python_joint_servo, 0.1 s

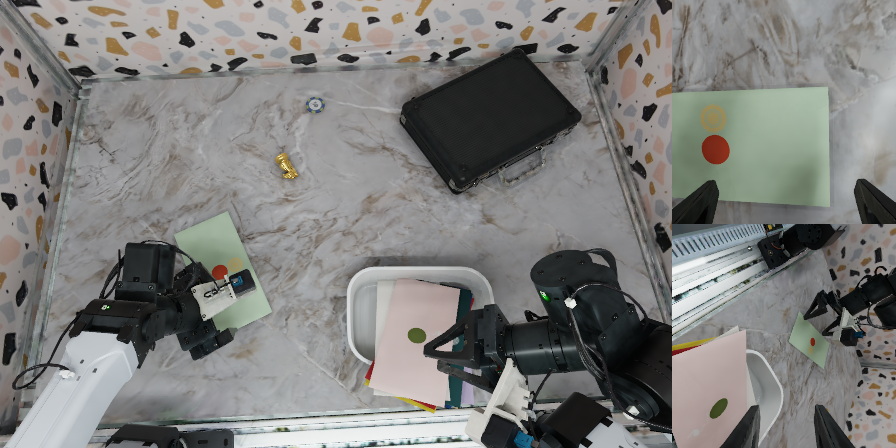R joints 35 48 52 -56 -41 -104, 107 -95 237, 1 80 -59, 43 53 73, 34. L joints -8 69 35 -36 19 57, 226 221 59, 26 -35 -90, -92 -39 -11, 86. Camera 51 38 828, 38 -2 -93, -5 -100 0
right.servo_j([0.619, 0.844, 0.914, -0.982, -0.713, -1.823])
right.gripper.move(0.034)
left.servo_j([-0.137, 1.196, 0.607, -0.632, 0.337, 0.999])
left.gripper.move(0.086)

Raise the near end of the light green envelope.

right.servo_j([0.648, 1.119, 0.945, -0.704, -0.790, -1.847])
